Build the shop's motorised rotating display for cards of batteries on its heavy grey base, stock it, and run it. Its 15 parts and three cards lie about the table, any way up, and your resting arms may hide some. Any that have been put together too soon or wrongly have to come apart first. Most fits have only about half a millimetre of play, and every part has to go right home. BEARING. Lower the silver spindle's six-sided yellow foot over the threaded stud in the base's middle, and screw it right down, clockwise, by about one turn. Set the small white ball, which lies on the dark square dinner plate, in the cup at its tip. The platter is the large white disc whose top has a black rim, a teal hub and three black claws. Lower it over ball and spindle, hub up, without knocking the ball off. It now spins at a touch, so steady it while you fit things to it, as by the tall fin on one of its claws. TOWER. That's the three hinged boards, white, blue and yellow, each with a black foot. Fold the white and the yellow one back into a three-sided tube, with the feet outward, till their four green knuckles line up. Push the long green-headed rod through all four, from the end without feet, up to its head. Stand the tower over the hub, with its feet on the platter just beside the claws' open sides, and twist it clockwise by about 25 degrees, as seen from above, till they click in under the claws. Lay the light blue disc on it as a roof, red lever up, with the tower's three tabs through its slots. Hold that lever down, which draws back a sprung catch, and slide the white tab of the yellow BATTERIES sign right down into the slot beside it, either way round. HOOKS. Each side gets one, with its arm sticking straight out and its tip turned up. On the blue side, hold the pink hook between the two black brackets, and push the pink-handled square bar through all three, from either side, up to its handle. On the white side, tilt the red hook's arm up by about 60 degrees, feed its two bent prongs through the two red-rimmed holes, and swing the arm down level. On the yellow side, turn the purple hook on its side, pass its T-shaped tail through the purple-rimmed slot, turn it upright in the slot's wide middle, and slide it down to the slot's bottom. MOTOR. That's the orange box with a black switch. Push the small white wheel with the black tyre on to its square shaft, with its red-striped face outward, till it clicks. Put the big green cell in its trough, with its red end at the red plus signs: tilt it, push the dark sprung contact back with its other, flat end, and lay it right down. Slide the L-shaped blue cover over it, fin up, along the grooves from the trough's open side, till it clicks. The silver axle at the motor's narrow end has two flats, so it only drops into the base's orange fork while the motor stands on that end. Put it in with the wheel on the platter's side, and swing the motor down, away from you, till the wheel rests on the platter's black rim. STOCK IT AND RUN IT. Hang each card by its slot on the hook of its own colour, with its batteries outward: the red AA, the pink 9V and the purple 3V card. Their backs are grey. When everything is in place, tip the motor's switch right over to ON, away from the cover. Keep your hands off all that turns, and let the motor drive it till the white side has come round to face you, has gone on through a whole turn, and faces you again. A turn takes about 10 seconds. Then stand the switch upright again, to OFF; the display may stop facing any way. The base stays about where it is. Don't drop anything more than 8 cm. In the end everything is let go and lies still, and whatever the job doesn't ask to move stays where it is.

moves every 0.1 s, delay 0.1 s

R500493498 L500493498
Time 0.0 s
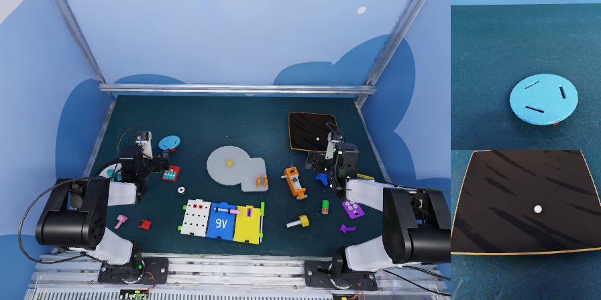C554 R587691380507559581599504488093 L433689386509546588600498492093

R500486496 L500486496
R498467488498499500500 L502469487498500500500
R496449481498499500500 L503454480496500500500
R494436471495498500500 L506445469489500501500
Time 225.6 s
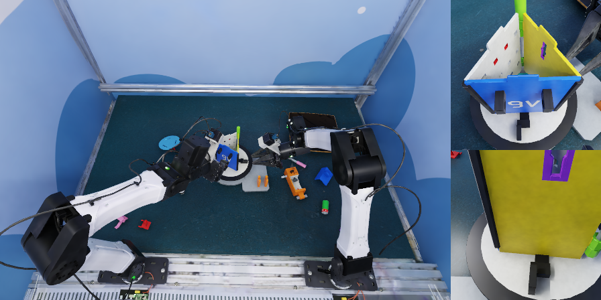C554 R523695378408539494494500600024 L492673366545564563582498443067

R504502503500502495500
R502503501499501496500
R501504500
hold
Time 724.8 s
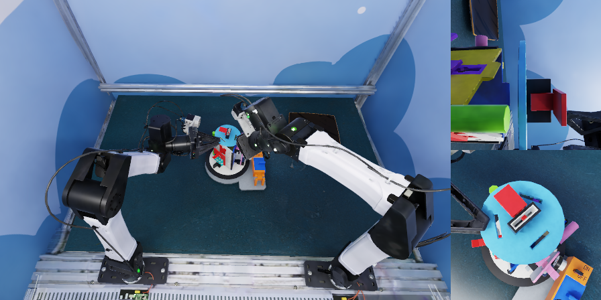C554 R511655369465577553583500555030 L495666378598510516510401498004

L506496497498502493500
L504500496498502496500
L503505495498502498500
L503509495497502499500
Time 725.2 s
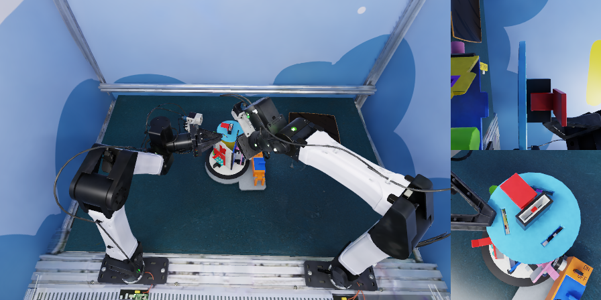C554 R511655369465577553583500555030 L496663379599502516502400498004

L503510495497502500500
L503512495497502500500
L502512495497502500500
L502508497
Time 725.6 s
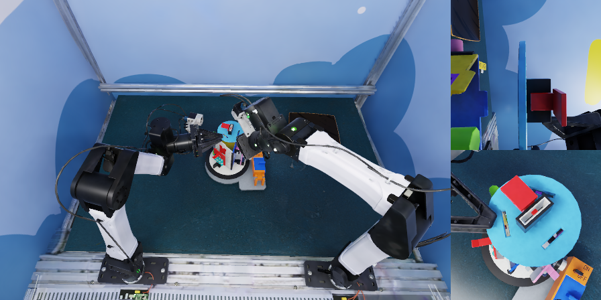C554 R511655369465577553583500555030 L496664378599501515502400500004

L501503498
hold
hold
hold
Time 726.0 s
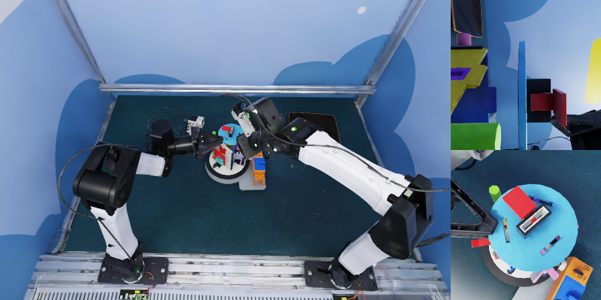C554 R511655369465577553583500555030 L497665377599502514501400501004

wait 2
L499500501
L498501501
L497503501500499500500
L495506501500498501500
L495508501
L494509502
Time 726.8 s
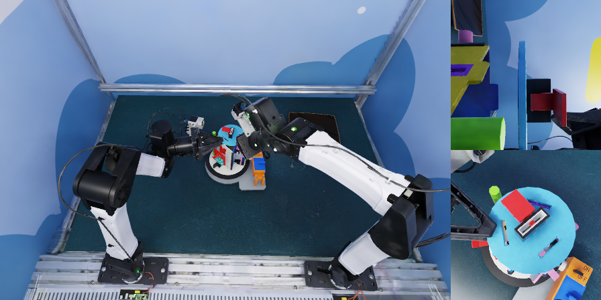C554 R511655369465577553583500555030 L497666377599502514502400501004

L495508503
L495508503501498501500
L494507504
L493506504
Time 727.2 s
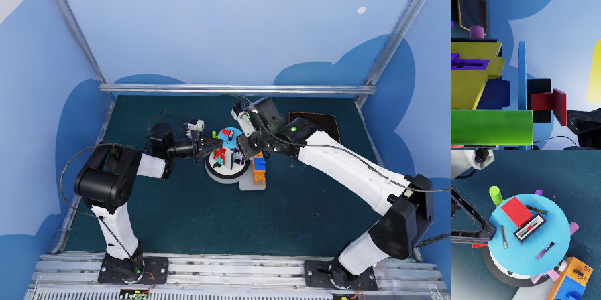C554 R511655369465577553583500555030 L496668376599502514502400503004

L494506505
L494506504
L495504503
L495503503
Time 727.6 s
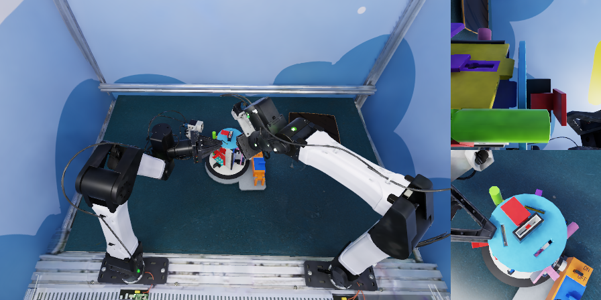C554 R511655369465577553583500555030 L496670377599503514502400503004

L496502503
L496502503
L496502503
L496502503
